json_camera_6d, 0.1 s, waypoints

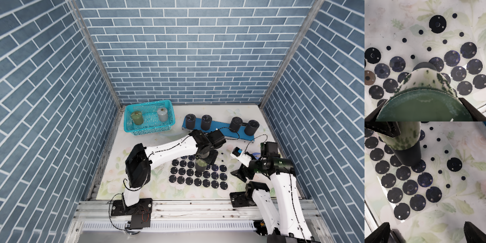R 278 229 758, -49 24 84, 57 -64 52, 86. L 113 181 788, 16 39 91, 85 41 -33, 78. Camera 883, -1 -63 -78
{"right": {"position": [0.278, 0.229, 0.758], "rotation": [-0.659, -0.731, -0.178, 0.569, -0.640, 0.516], "gripper": 0.086}, "left": {"position": [0.113, 0.181, 0.788], "rotation": [0.503, -0.821, 0.270, 0.850, 0.414, -0.327], "gripper": 0.078}}

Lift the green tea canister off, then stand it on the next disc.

{"right": {"position": [0.278, 0.229, 0.757], "rotation": [-0.662, -0.728, -0.178, 0.566, -0.642, 0.517], "gripper": 0.087}, "left": {"position": [0.109, 0.162, 0.762], "rotation": [0.495, -0.825, 0.272, 0.854, 0.404, -0.328], "gripper": 0.066}}
